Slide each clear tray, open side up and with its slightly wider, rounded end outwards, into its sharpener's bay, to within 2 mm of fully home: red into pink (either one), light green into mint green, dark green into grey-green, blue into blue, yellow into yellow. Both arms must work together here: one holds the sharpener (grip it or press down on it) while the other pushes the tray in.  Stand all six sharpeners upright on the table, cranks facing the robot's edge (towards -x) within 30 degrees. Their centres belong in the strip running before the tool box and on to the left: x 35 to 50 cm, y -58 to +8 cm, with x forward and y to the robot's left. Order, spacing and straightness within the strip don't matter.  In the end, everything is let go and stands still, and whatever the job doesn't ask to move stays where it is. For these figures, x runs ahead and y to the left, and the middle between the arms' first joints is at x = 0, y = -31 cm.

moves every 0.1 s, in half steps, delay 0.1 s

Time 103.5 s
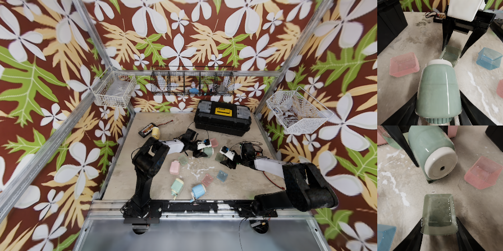C552 R557693329439572533548501588053 L531688339581558498499497400057

R479384462502490502490 L467370433504502494490
R471416430496484504490 L458400415502504496490
R468448416492480503490 L452444406
R466468411492478503490 L452472408494504504490
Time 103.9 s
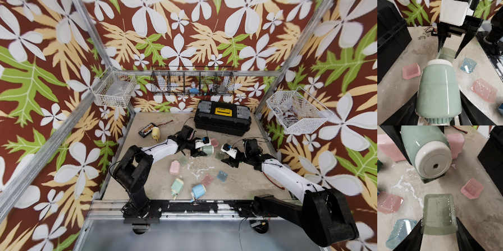C552 R554677324436570533543496590053 L527669331583556500499502400057

R474482436492484503490 L467490433494504504490
R475490434494480506490 L468480438
R471494430495478508490 L466472435500504500490
R464494415497470508490 L458468419
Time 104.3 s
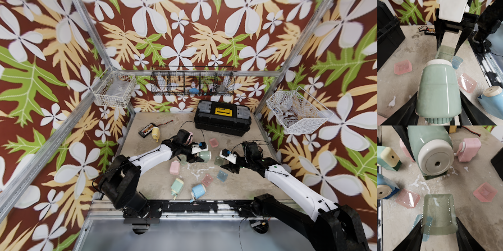C552 R549675312434571524534499594053 L520666320582557497497499400057

R470488438499476508490 L468472438
R472486442499478510490 L468474440500504500490
R468490436499480508490 L464480435
R462490417499476510490 L456480419496504502490
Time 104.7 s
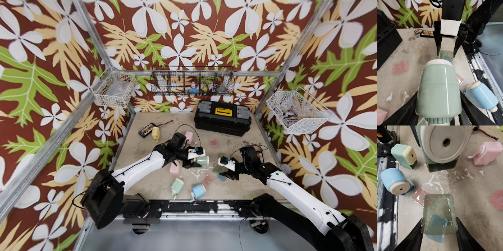C552 R545675302430570516522500598053 L516661310582557497496500400057

R472486442499482508490 L466482437
R479488460498490506490 L468486442
R480492469498494504490 L470494444496502502490
R478494466498494504490 L466498437494504504490
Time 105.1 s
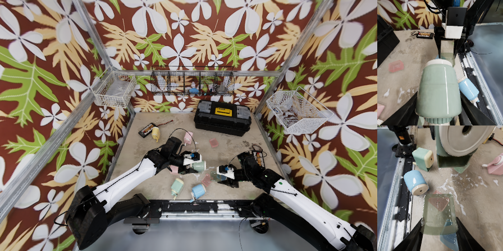C552 R540674293427567510512499599053 L511657302583556496495501400057

R482494473 L470492444
R486486493 L479498462
R482484505504504504490 L484514469
R477484510504504504490 L486524475
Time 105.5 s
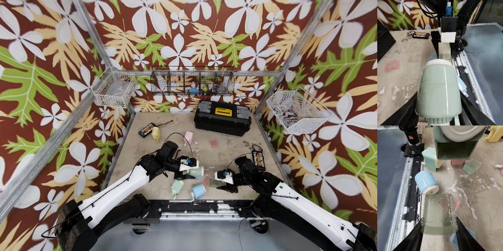C552 R538674287426568505509502600053 L508655295583556495493501400057

R475482512506502504490 L488526477
R475480514506502504490 L489518481
R475478516508504505490 L491512483
R475474518508504507490 L495514490
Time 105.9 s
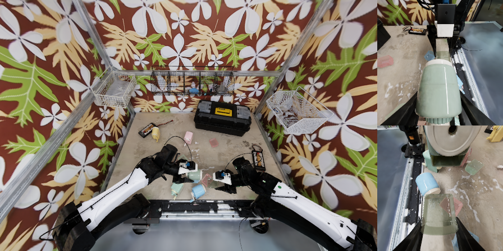C552 R536675286427568504508503600053 L506659292581558493493498400057

R473468520509504509490 L498514494
R474468522509504509490 L500512498
R478468523509502509490 L502506498
R480466523509502509490
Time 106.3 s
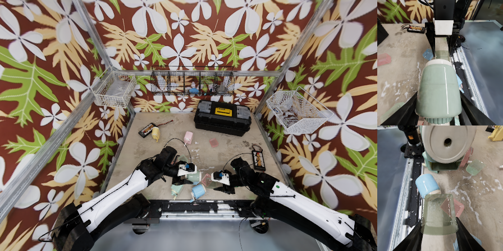C552 R534675286427569504509503600053 L505662291581558493493498400057

R482466521509502509490
R484466521509502509490
R485466519509502509490
R485468519509502509490
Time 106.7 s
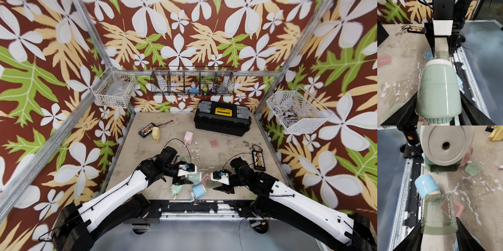C552 R534675286427569504509503600053 L505662291582558493493498400057

R487472515510500507490
R493484510506500504490
R498494504
hold
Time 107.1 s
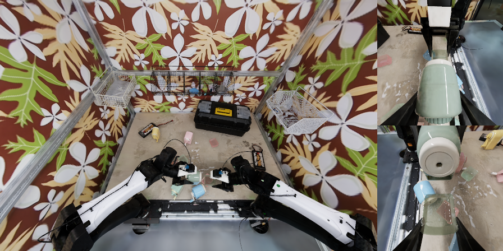C552 R532671288425566507510500600053 L506661291582557494493499400057

hold
hold
R490500501498502500490
R478498502
R472496504
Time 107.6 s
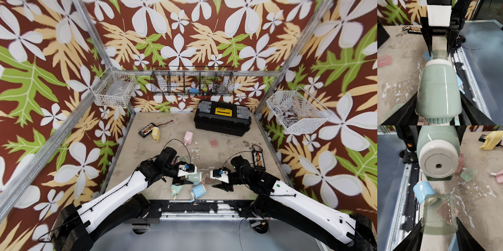C552 R531671288425566507509500600053 L506662291582557494493499400057

R472494506
R473490508
R474490506
R479490507
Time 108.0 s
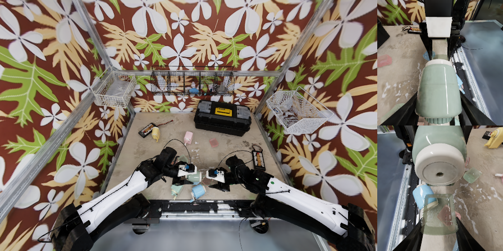C552 R527672288426567506509501600053 L506662291582557494493499400057

R485494507
R490494505
R490494503
R488494501
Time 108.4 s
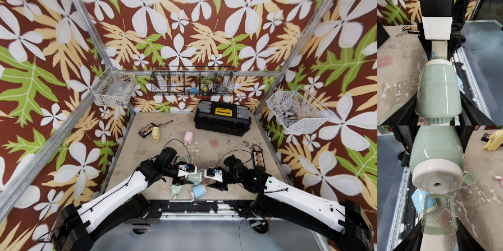C552 R525671289426567506510501600053 L506662291582557494493499400057

R492492501
R494490502
R498488502
R498488500
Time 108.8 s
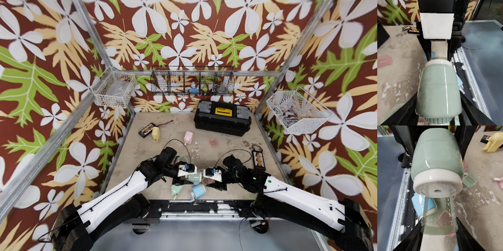C552 R524670289426566507510501600053 L506662291582557494493499400057

R500492498
R502498496
R504502496
R504502496
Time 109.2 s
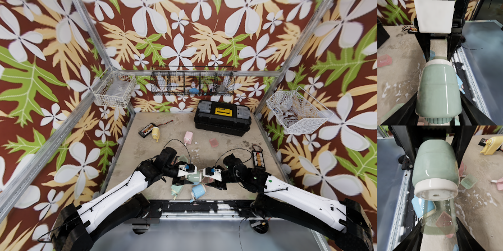C552 R523668290425566508510500599053 L506662291582557494493499400057

R504502496
R504502496
R504502496
R502502496
hold
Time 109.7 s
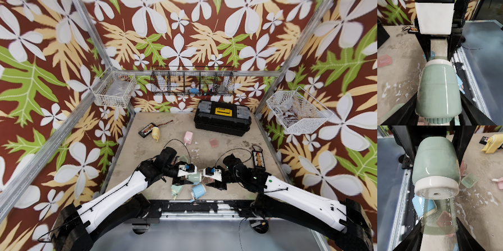C552 R524669289426567507510501599053 L506662291582557494493499400057

hold
hold
R496496500496500500490
R492496499490500499490
